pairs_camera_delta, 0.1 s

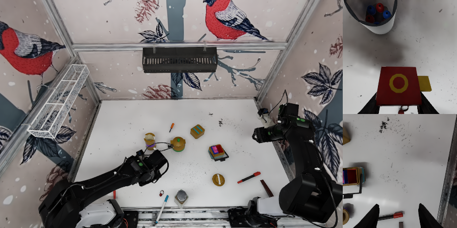R 425 107 809, -7 27 96, 98 -14 11, 53. L -98 298 816, 4 39 92, 91 -40 13, 48. Camera 883, -1 -64 -77

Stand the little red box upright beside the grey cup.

R: rotation rx=+0.1 ry=+0.0 rz=+0.0 grip=-1 | L: position x=+20 y=-40 z=+19 rotation rx=+23.0 ry=-0.8 rz=+7.7 grip=-11
